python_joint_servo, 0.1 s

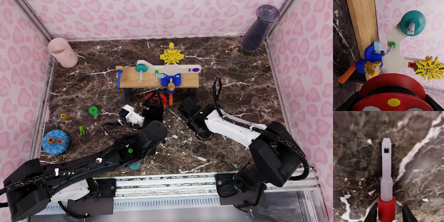R joints 39 95 52 -45 13 80, 230 -164 19, 13 -15 -98, -66 -75 3, 33. L joints -64 80 46 13 -52 -107, 285 22 220, 95 -17 -26, 26 -5 97, 75. Camera 5 -2 879, 34 -1 -94, -4 -100 0
right.servo_j([0.680, 1.657, 0.901, -0.784, 0.223, 1.400])
right.gripper.move(0.033)
left.servo_j([-1.111, 1.401, 0.800, 0.224, -0.915, -1.866])
left.gripper.move(0.075)

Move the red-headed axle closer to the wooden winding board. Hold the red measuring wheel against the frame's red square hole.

right.servo_j([0.707, 1.533, 0.937, -0.840, 0.224, 1.322])
right.gripper.move(0.058)
left.gripper.move(0.062)
